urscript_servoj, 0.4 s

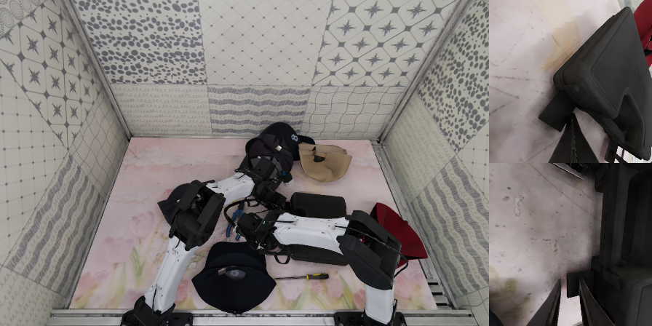R joints 58 112 74 -57 22 63, 226 -62 25, 26 -28 -93, -11 -96 26, 26. L joints -36 135 101 -31 37 2, 364 -89 25, -10 -68 -72, -69 -47 55, 0. Camera -109 69 884, 63 -1 -78, 0 -100 1
servoj([1.0165, 1.9613, 1.2882, -0.9913, 0.3869, 1.0998]) # right
rq_move(183) # right
servoj([-0.6308, 2.3565, 1.7545, -0.5479, 0.6474, 0.0323]) # left
rq_move(255) # left

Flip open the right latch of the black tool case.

servoj([1.0195, 1.8721, 1.4518, -1.2070, 0.3691, 1.1013]) # right
servoj([-0.6275, 2.3867, 1.7561, -0.5312, 0.6024, 0.0348]) # left
